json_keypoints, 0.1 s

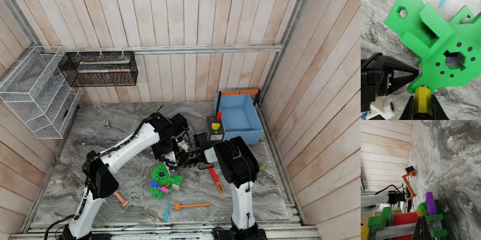R 310 -33 61, -12 96 -26, 20 -23 -95, 0. L 292 -25 142, 0 1 -100, -33 95 0, 21. Camera -115 -96 903, 63 1 -78, -2 -100 -3
{"right": {"points": [324.3, -148.1, 91.8, 307.6, -30.8, 70.3, 311.6, -35.4, 51.2]}, "left": {"points": [291.9, -26.2, 262.3, 285.5, -6.1, 142.4, 298.8, -44.8, 142.2]}}

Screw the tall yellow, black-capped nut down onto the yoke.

{"right": {"points": [324.5, -148.3, 91.6, 307.8, -31.0, 70.0, 311.8, -35.6, 51.0]}, "left": {"points": [292.0, -23.3, 263.2, 289.6, -13.0, 143.2, 295.1, -32.3, 143.1]}}
